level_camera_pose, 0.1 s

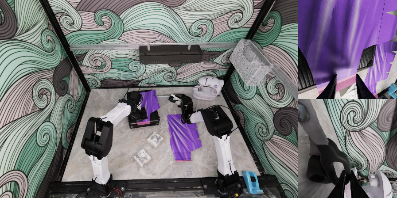R 251 815 709, 8 20 98, 25 -95 17, 10. L -38 797 494, 39 90 20, 90 -42 13, 36. Camera 884, -1 77 64, 100 1 0
R563704427508520598525405517010 L491699374539590520590458513036

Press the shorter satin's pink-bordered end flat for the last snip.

R563711425509529595521406527000 L490703372538591514591460513036
